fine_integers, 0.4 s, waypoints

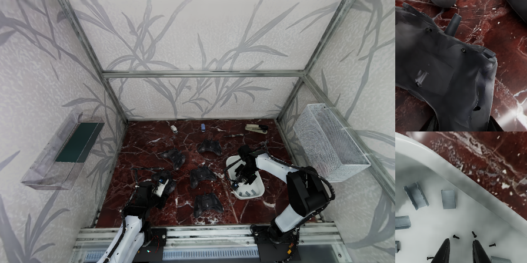R 255 -186 33, -6 14 -99, 72 69 5, 22. L 197 235 25, 55 -33 -77, -49 -87 2, 50. Camera -82 64 912, 62 -2 -79, -2 -100 0
25534,-18599,3274,-11821,-27871,-1554,2223,19747,23514,2500,26981,-6892,9662,5047

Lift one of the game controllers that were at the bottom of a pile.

25521,-18951,2498,-11732,-28057,-1177,2250,19447,23593,2194,27064,-6867,9329,984
